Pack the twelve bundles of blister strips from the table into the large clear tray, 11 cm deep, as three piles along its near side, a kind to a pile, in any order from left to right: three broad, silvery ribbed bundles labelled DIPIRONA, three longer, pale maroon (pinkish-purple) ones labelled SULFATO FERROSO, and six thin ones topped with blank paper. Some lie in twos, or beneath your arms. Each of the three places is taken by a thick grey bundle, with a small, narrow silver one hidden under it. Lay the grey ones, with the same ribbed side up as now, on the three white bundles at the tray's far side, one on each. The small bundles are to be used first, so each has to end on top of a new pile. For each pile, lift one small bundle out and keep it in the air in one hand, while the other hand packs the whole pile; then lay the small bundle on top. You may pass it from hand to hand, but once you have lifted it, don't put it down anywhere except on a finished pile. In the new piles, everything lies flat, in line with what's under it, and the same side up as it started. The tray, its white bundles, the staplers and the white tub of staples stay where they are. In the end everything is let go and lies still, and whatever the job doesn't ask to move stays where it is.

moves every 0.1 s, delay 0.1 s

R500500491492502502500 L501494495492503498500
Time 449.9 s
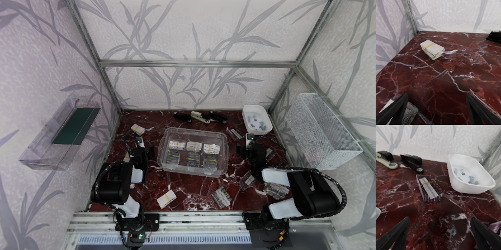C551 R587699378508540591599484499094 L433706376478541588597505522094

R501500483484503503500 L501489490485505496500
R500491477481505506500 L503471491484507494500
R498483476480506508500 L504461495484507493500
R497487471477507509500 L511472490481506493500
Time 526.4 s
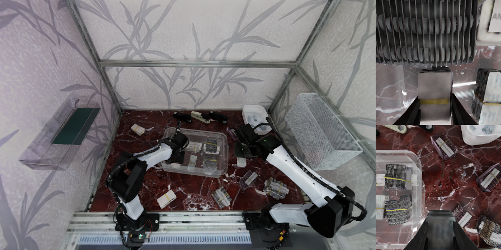C551 R568677351506588547599500486032 L485713358505596529599499485045

hold
hold
hold
hold
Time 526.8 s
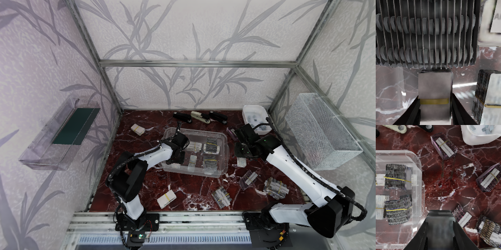C551 R568677351506588547599500486032 L485713358505595530599499486045

hold
L499500499499500500515
L499500499499500500515
L499500499499500500514
hold
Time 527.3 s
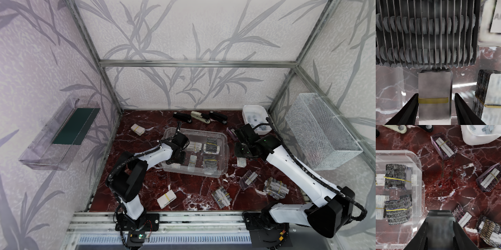C551 R568677351506588547599500486032 L485713358505595530599499486058

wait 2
L497485494497500501500
L494469490495501502500
L495449488497504502500
L498432487500507499500
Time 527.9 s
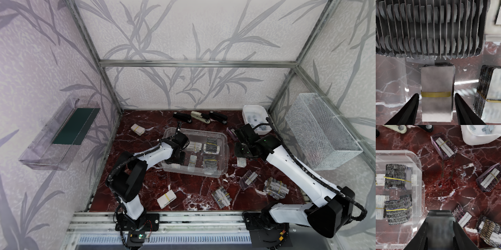C551 R568677351506588547599500486032 L484711357502597526599501486058

L496429471502515498500
L494434456502522498500
L493453446500525499506
L493469445499524500506
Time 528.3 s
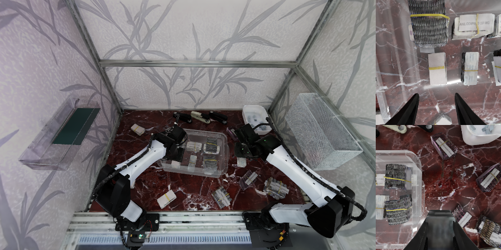C551 R568677351506588547599500486032 L483690350508595530597500475060

L494486454498520501500
L494500455497519501508
L495506455499520500508
L495508454500520499500
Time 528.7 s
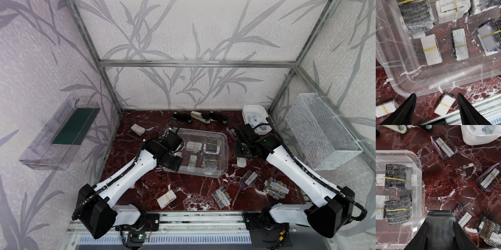C551 R568677351506588547599500486032 L481685337513595528590500457069

L497511457501520498500
L498516461501520498500
L498522462500520499500
L502515474501515498500
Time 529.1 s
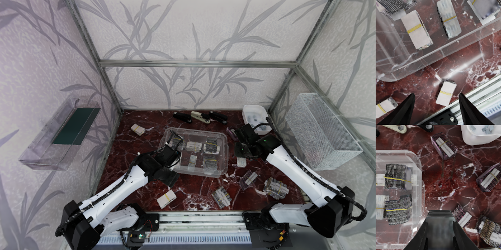C551 R568677351506588547599500486032 L477691322516596524581501441071

L504515478502515496500
L504518479502515496500
L502522476502516496500
L503518479502514496500
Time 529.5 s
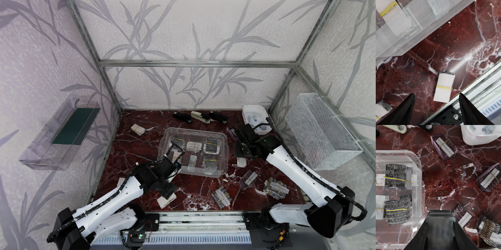C551 R568677351506588547599500486032 L475698313519596520572501430071

L505514486502511496500
L506512491501508496500
L505512494501507496500
L505509495501506496500
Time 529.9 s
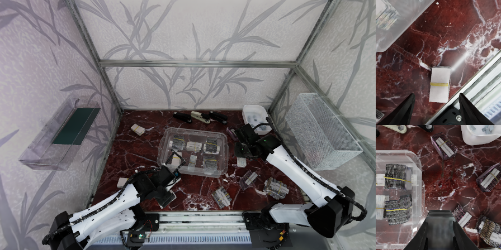C551 R568677351506588547599500486032 L474705308520596518565501424071

L506506496501505496500
L507505496501505496500
L507505496501505496500
L506506496501504497500
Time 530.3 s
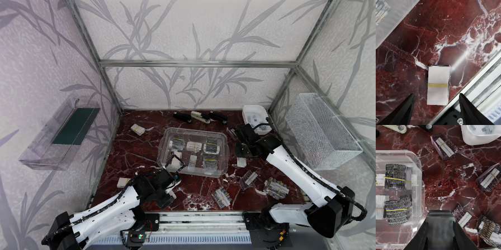C551 R568677351506588547599500486032 L473708306520596517563500422071

L505505497501504497500
L506503498501503497500
L505500500501502496500
L506498500502502496500
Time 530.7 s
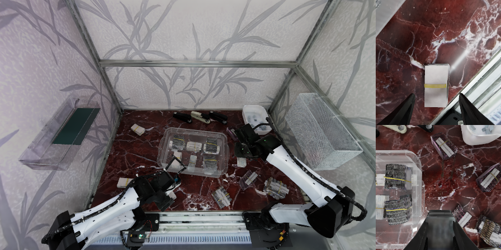C551 R568677351506588547599500486032 L473710305520597516562500421071

L506498501502502496500
L505498500501502497500
L505499500501502497500
L505499500501502497500
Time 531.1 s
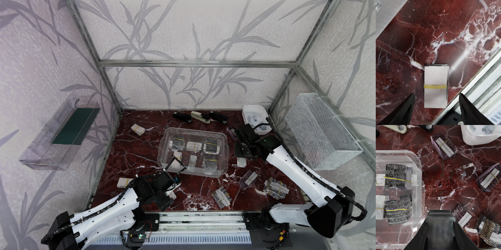C551 R568677351506588547599500486032 L474710305522596517561500421071

L504499500
L502499500
hold
hold
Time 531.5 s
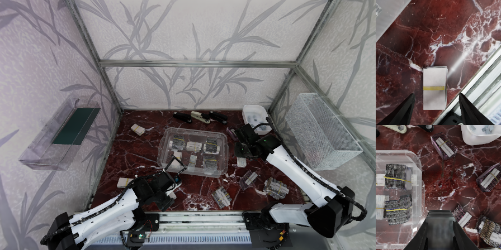C551 R568677351506588547599500486032 L475710305524596518560500420071

hold
L500507502
L500512504501500499500
L499514505
